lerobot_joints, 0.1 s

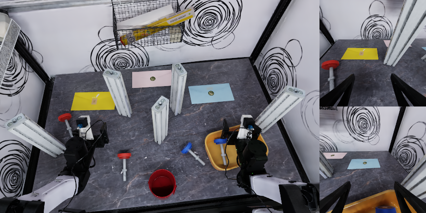R joints 3 83 10 62 5 -1, 357 -303 132, 98 -4 -18, -3 -100 3, 93. L joints -7 77 14 44 -5 -4, 356 278 121, 95 -2 -32, -1 -100 5, 81. Camera 15 4 865, 50 1 -87, -1 -100 -1
{"right_j1.pos": 2.7, "right_j2.pos": 82.5, "right_j3.pos": 10.2, "right_j4.pos": 61.5, "right_j5.pos": 4.5, "right_j6.pos": -0.5, "right_grip.pos": 100, "left_j1.pos": -7.1, "left_j2.pos": 77.3, "left_j3.pos": 14.5, "left_j4.pos": 44.0, "left_j5.pos": -5.1, "left_j6.pos": -4.2, "left_grip.pos": 87}

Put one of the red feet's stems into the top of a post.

{"right_j1.pos": 7.1, "right_j2.pos": 75.4, "right_j3.pos": 9.0, "right_j4.pos": 57.8, "right_j5.pos": -0.8, "right_j6.pos": -1.2, "right_grip.pos": 100, "left_j1.pos": -12.5, "left_j2.pos": 69.2, "left_j3.pos": 20.1, "left_j4.pos": 18.4, "left_j5.pos": -11.1, "left_j6.pos": -8.8, "left_grip.pos": 86}
